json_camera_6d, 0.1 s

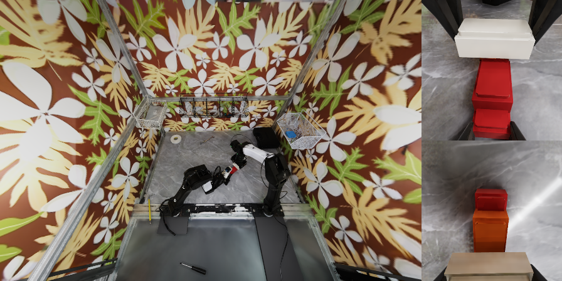R 211 196 940, 1 63 77, 63 59 -50, 63. L 154 264 951, 71 -27 65, 66 57 -49, 31. Camera 922, -2 -64 -77
{"right": {"position": [0.211, 0.196, 0.940], "rotation": [0.774, -0.497, 0.393, 0.634, 0.594, -0.495], "gripper": 0.063}, "left": {"position": [0.154, 0.264, 0.951], "rotation": [0.245, -0.775, -0.583, 0.659, 0.574, -0.486], "gripper": 0.031}}

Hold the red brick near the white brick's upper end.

{"right": {"position": [0.211, 0.197, 0.941], "rotation": [0.774, -0.496, 0.395, 0.633, 0.590, -0.500], "gripper": 0.022}, "left": {"position": [0.154, 0.266, 0.951], "rotation": [0.251, -0.775, -0.579, 0.656, 0.576, -0.487], "gripper": 0.000}}
